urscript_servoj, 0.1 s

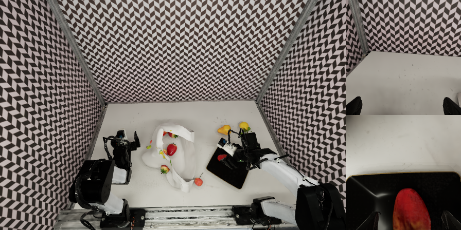R joints 7 70 35 -26 -22 -41, 265 -208 78, 39 40 -83, 79 -61 7, 70. L joints -2 90 13 72 -9 -1, 373 321 142, 99 12 -10, 12 -99 1, 92. Camera -108 65 889, 63 0 -77, -2 -100 -2
servoj([0.1294, 1.2258, 0.6038, -0.4472, -0.3754, -0.7224]) # right
rq_move(61) # right
servoj([-0.0310, 1.5637, 0.2256, 1.2507, -0.1567, -0.0150]) # left
rq_move(0) # left

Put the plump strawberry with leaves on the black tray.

servoj([0.3830, 1.0677, 0.6655, -0.5395, -0.1970, -0.3375]) # right
rq_move(41) # right
